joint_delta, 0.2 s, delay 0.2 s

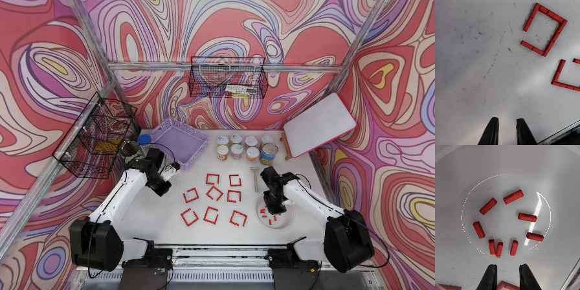R joints 21 79 50 -64 0 100, 187 -233 71, -5 -3 -100, -98 -18 5, 19. L joints -9 79 64 -67 4 31, 252 253 140, 14 -9 -99, -63 -77 -2, 18. Camera -101 17 896, 63 0 -78, 0 -100 1

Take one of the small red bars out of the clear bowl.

R514509469527484585499 L590496489495509539501
